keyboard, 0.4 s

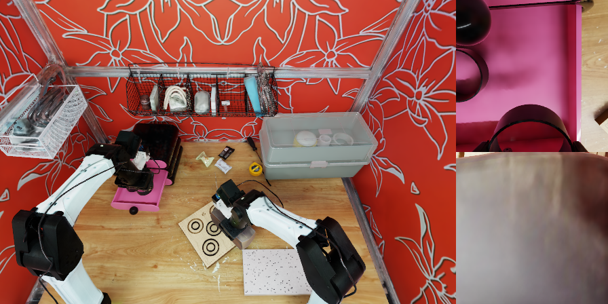R 17 806 354, -15 97 18, 73 -1 69, 65. L -307 713 466, 4 97 24, 99 -1 -14, 58. Camera 877, 0 75 66, 100 1 0

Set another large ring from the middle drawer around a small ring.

R> a9 r29 w11 i2 j2 x41 L> d46 f2 w7 e6 x6
